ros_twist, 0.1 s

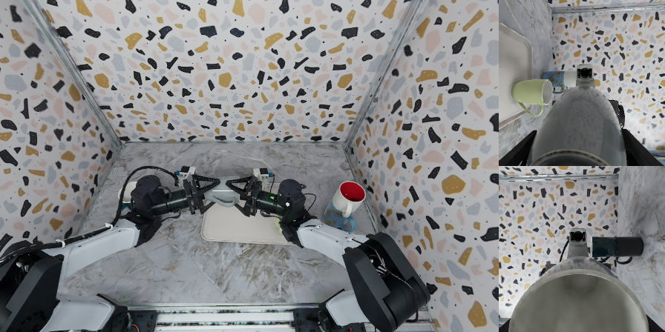R 309 -14 230, 33 94 -2, -2 -1 -100, 80. L 314 31 231, 35 -94 -6, 3 -5 100, 76. Camera -59 -55 792, 64 -2 -77, -1 -100 2

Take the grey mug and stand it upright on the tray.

right_twist: {linear: {x: 0.000, y: 0.000, z: 0.000}, angular: {x: -0.04, y: -0.01, z: 0.02}}
right_gripper: {position: 0.039}
left_twist: {linear: {x: 0.000, y: 0.000, z: 0.000}, angular: {x: 0.00, y: 0.00, z: 0.00}}
left_gripper: {position: 0.035}
